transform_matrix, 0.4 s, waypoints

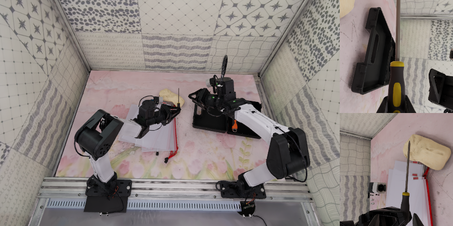R 377 -74 197, 50 70 -52, -3 -58 -81, 36. L 346 -4 131, 47 -85 -23, 11 -19 97, 19. Camera -154 46 889, 54 -1 -84, 1 -100 2
right matrix: 0.867 -0.028 0.498 0.377 -0.420 -0.580 0.698 -0.074 0.269 -0.814 -0.515 0.197; gripper: 0.036
left matrix: 0.874 0.114 0.473 0.346 0.486 -0.194 -0.852 -0.004 -0.006 0.974 -0.225 0.131; gripper: 0.019

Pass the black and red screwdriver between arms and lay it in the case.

right matrix: 0.869 -0.020 0.494 0.377 -0.411 -0.583 0.701 -0.074 0.274 -0.812 -0.515 0.197
left matrix: 0.868 0.020 0.496 0.347 0.496 -0.096 -0.863 -0.015 0.030 0.995 -0.093 0.162; gripper: 0.000
